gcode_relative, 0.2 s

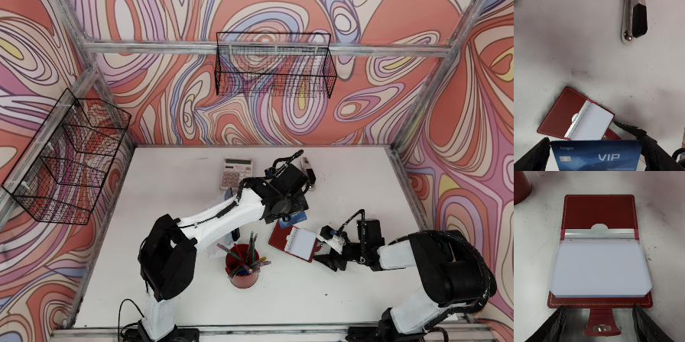R 266 -162 13, 33 73 -60, 91 -42 0, 61. L 337 -48 160, 42 -30 -85, 16 -90 40, 85. Camera -115 59 891, 63 -2 -77, -1 -100 1

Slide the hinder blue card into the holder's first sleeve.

T1 G91 G1 X0.0 Y0.0 Z0.0 A0.0 B0.0 C0.0 S59.9
T2 G91 G1 X-1.4 Y-4.5 Z-10.7 A0.9 B4.1 C7.1 S80.8
